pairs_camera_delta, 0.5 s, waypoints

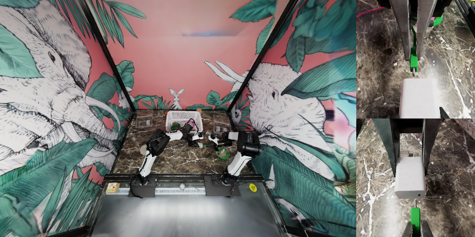R 258 244 891, -90 26 36, 15 -57 81, 8. L 176 231 890, 77 57 29, -13 59 -80, 35. Camera 900, 2 -63 -77

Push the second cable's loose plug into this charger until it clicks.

R: position x=-3 y=-1 z=-2 rotation rx=+0.7 ry=-0.1 rz=-0.2 grip=-8 | L: position x=+1 y=-1 z=-8 rotation rx=-1.1 ry=+1.4 rz=-0.6 grip=-17
